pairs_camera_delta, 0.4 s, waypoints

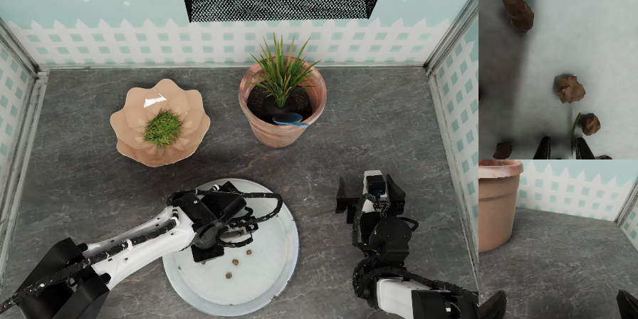R 284 49 859, 4 -80 59, 98 -8 -17, 94. L -73 195 893, 2 39 92, 26 89 -38, 18. Camera 916, -1 -40 -91

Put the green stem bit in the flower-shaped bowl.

R: position x=+0 y=+0 z=+0 | L: position x=-2 y=+6 z=-2 rotation rx=-0.9 ry=-1.0 rz=+1.0 grip=+1
